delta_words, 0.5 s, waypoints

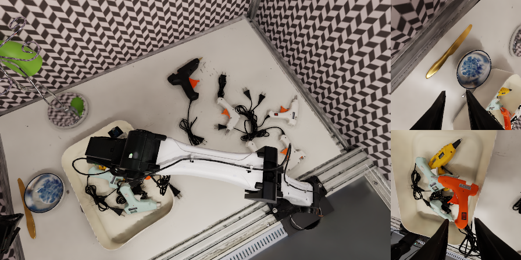R -154 605 86, -23 97 4, 72 15 68, 45. L -500 644 -65, -5 93 36, 30 -33 90, 35. Camera 750, 0 95 31, 100 0 0

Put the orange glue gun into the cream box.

R right 1 down 32 away 1 tipnear 3 ccw 1 tipright 1 close 3 L right 0 tipaway 0 open 1
